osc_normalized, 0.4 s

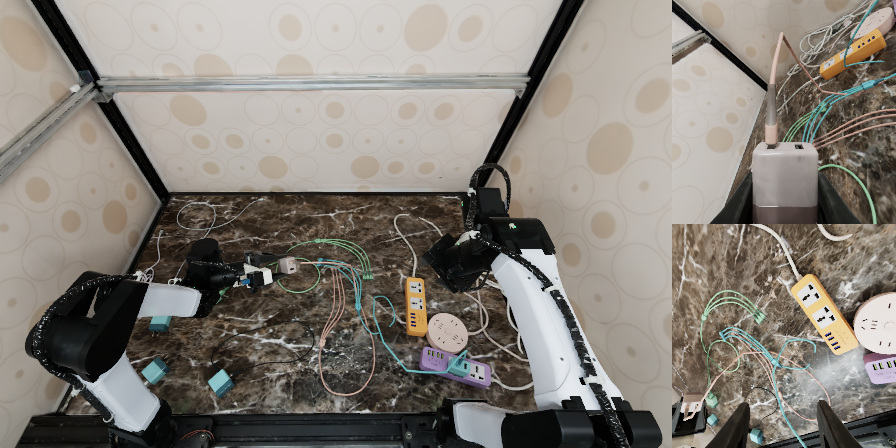R 279 -274 234, 33 22 -92, -66 -64 -39, 48. L 352 72 142, 30 -94 -15, -70 -11 -70, 40. Camera -60 -58 798, 64 -1 -77, -1 -100 0

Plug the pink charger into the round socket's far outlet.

[0.295, 0.580, 0.021, -0.083, -0.230, 0.646, -0.02, 0.002, 0.000, 0.002, 0.003, -0.009, -0.003, 1.00]
